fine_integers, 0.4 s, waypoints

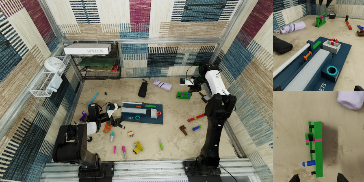R 493 -335 137, 22 20 -95, 97 -16 19, 48. L 309 168 126, 39 -89 -22, -92 -40 -2, 89. Camera -109 69 863, 63 0 -78, -2 -100 -1
49337,-33473,13671,-23356,-20344,-4739,4829,30855,16802,12551,16924,-11257,13720,8900

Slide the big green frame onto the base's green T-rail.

48661,-33055,13243,-22916,-20065,-4503,4781,30855,16802,12551,16927,-11256,13721,8900
